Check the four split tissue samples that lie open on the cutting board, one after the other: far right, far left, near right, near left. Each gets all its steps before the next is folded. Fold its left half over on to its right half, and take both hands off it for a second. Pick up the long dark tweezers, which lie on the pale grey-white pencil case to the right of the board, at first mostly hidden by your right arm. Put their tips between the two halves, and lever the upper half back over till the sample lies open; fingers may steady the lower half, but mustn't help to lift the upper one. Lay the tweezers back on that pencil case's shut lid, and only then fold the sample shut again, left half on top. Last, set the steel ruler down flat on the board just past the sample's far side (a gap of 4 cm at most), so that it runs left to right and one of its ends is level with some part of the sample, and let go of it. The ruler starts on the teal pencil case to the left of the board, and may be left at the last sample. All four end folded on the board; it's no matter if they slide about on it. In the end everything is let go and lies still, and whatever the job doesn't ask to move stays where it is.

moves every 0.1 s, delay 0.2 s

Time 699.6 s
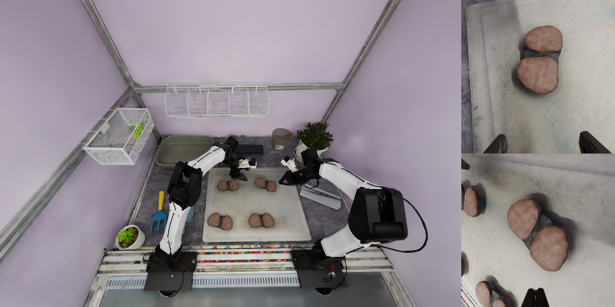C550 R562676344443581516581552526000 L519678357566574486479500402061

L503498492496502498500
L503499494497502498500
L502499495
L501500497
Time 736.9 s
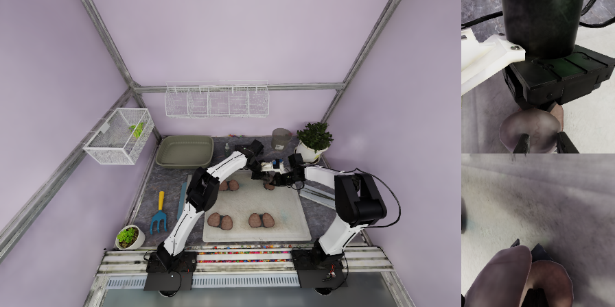C550 R555691351441579518580554526000 L548677352567573485480498402029

R533458486 L478484500496485504514
R520460492 L482474502499487502500
R521461493503497501500 L477463505502485500500
R526465490503497501500 L470462508503482500500
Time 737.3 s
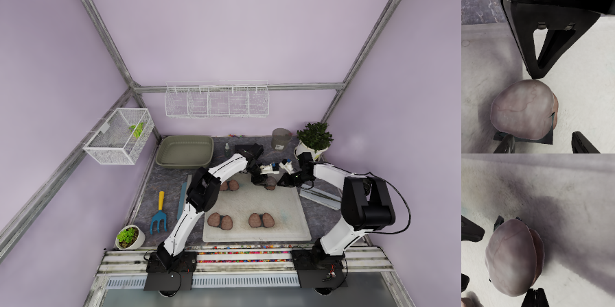C550 R565685347444582515582552522000 L543681348562577485492488401048

R527468491503498502500 L467469507502482501500
R530465491504498502500 L464473510502481501500
R529463490504497502500 L463476510502479502500
R525464492505497503500 L466480508502482502500
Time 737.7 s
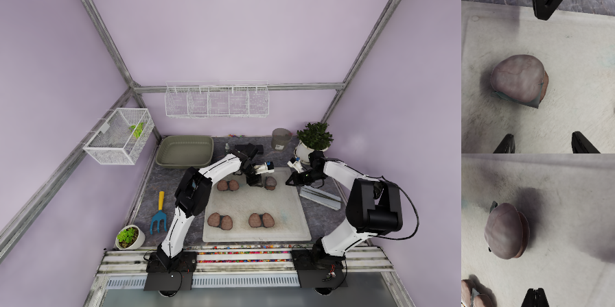C550 R575682345445583514583552521000 L534677347561579492506486401048

R513469494505497503500 L464479508502480502500
R500475495504496503500 L461478508502479502500
R494478497504497503500 L465480507502481502500
R495478500505498503500 L463479508502480502500
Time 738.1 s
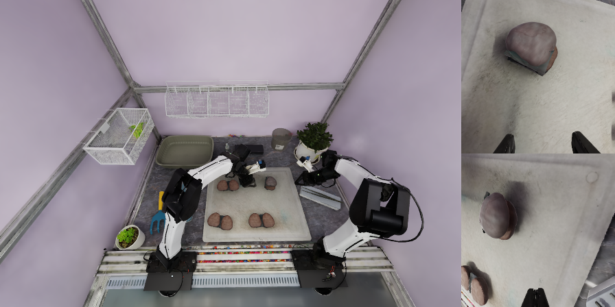C550 R583678343445583514583552522000 L523677346556583499525483405048

R495479502505499503500 L461481507502479503500
R495479502505499503500 L464483505501482503500
R495481503505499503500 L461483505501481503500
R496487502503500502500 L459484504501480504500
